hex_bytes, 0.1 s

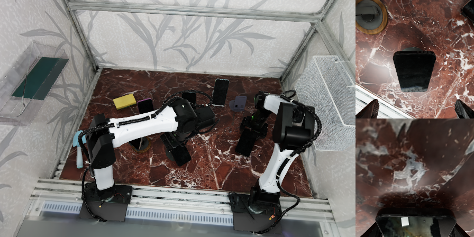R 370 882 481, -6 99 -12, 88 0 -48, 71. L 10 723 376, -10 96 25, 83 -6 55, 91. Camera 898, 1 84 55, 100 -1 0

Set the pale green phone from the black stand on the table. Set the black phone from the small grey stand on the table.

7F980581A8057EC811A9D81C83A86A7DA8747E7000
